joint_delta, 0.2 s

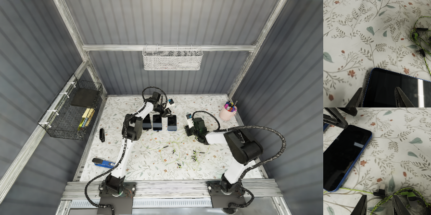R joints 22 102 40 23 0 -1, 393 -138 40, 71 30 -64, 40 -92 0, 35. L joints -21 151 130 -41 46 43, 507 -20 50, 4 -78 -62, -97 -17 15, 44. Camera -117 54 894, 63 0 -77, -1 -100 -1

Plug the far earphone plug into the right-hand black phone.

R521521508509552547494
